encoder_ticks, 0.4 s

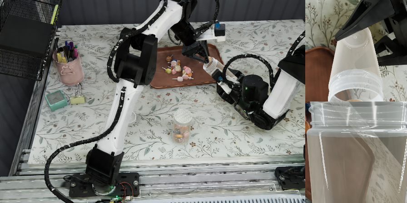R joints 37 111 23 77 21 -41, 363 -103 71, 94 27 -18, 32 -65 69, 54. L joints -29 134 131 -75 40 71, 380 -29 148, -16 -62 -77, -97 24 1, 21. Camera -399 182 861, 64 -3 -77, -4 -100 0
2468,3313,2312,2918,2282,1585,54,1717,3574,3536,1197,2501,2851,21

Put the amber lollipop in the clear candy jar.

2468,3313,2312,2918,2282,1585,13,1716,3580,3542,1192,2499,2851,33
